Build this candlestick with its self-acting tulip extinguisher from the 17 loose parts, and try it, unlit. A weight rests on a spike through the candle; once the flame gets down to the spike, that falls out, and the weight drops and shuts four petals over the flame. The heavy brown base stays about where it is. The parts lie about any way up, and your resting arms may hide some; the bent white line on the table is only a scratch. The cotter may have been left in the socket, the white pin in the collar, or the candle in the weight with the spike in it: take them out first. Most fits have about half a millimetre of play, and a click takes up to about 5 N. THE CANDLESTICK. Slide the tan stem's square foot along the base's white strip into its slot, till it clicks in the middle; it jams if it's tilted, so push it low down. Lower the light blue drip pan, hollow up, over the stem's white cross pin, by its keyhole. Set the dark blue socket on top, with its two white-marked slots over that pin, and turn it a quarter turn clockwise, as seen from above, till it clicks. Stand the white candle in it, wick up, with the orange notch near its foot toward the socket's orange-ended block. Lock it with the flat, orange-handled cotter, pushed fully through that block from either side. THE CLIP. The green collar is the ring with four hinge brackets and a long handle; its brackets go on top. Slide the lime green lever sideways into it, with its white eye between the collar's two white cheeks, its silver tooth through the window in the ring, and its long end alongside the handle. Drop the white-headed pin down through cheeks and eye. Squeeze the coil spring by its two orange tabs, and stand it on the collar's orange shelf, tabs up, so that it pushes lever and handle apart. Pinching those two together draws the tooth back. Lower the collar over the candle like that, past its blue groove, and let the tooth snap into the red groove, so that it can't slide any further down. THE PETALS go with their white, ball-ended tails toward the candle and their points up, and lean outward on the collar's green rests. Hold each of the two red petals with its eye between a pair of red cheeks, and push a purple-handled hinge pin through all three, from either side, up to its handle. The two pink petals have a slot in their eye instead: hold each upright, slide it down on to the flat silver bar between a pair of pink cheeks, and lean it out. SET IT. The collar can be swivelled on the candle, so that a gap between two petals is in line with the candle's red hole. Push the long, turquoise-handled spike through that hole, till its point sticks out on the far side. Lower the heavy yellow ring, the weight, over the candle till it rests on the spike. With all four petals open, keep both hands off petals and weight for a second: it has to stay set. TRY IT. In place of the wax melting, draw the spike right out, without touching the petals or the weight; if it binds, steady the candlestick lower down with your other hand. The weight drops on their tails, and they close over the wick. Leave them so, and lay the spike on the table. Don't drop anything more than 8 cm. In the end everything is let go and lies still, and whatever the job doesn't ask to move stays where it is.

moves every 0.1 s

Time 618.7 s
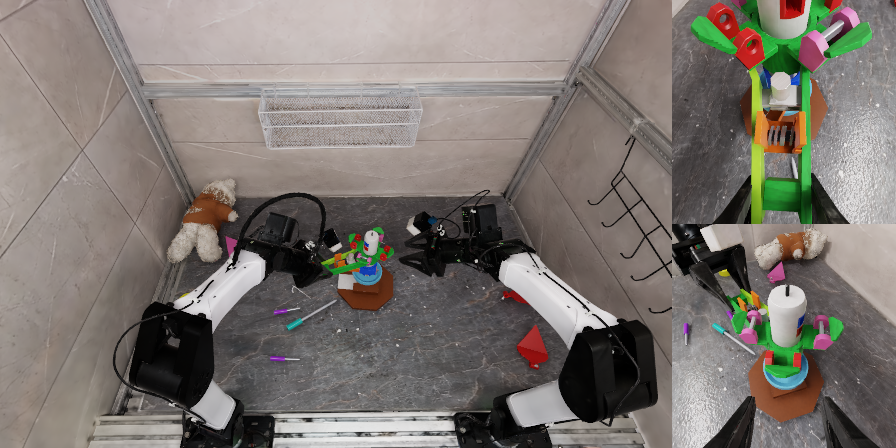C550 R543671374419550531537501593049 L498686371567570526536500407035

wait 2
R492504503500502500500
R484509505500504500500 L499502500
R480512508500506501500 L500502500
R482510512501508501500 L500502500
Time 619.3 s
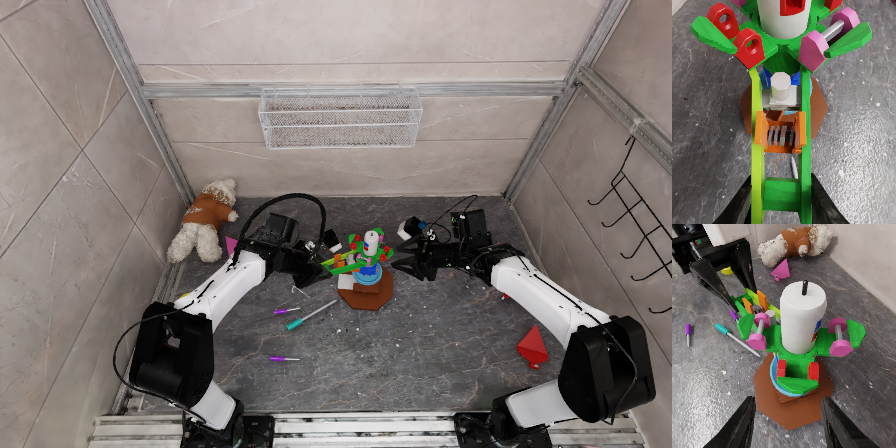C550 R538675372420551530537503593049 L497687371566570526536500407035

R487505516502509501500
R493499515503508501500
R494498514503507501500
R494499512503506501500
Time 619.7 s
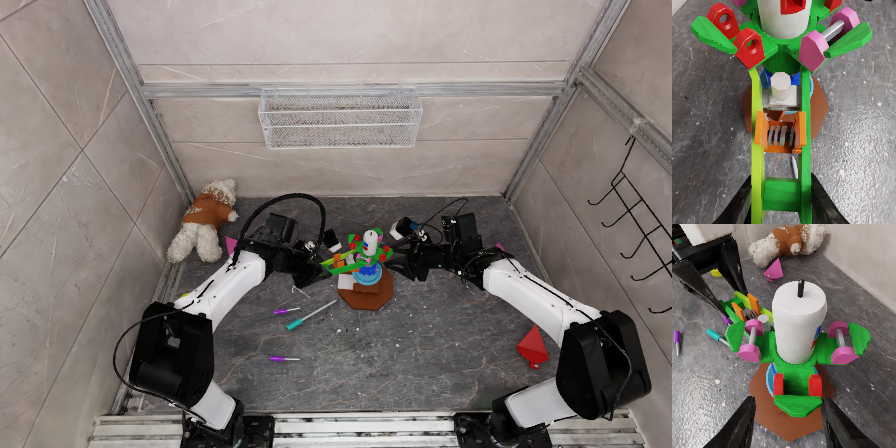C550 R535676374421552534541502591049 L497687371566571526537500407035

R493501511503505501500
R493502510502505501500
R493501510502505501500
R493500510502505501500
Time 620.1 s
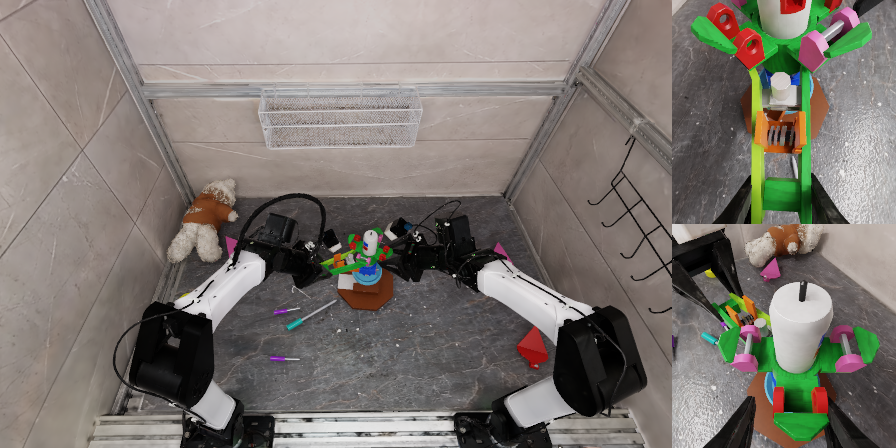C550 R532678375422552536543502590049 L497687371566571526537500407035

R495499509503504501500
R498498508503504501500
R500498507502503501500
R500497506502503501500
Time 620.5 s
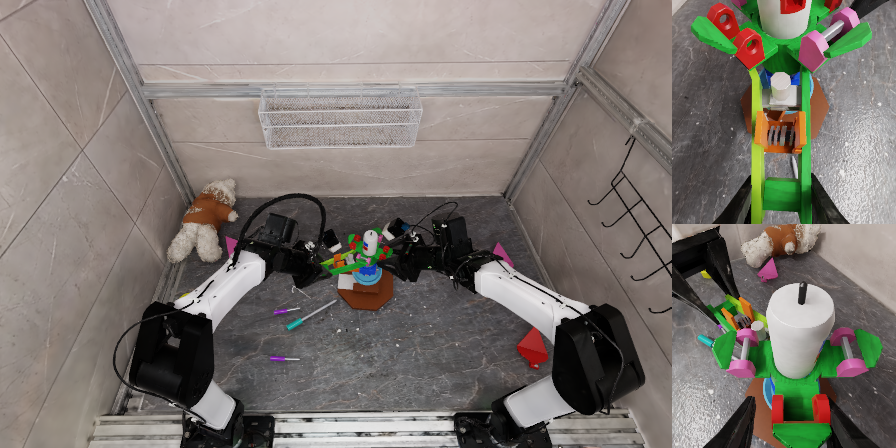C550 R531679376423552537545502589049 L497687371566571526537500407035

R500496506502502501500
R500496506502502501500
R500497505
R500498504
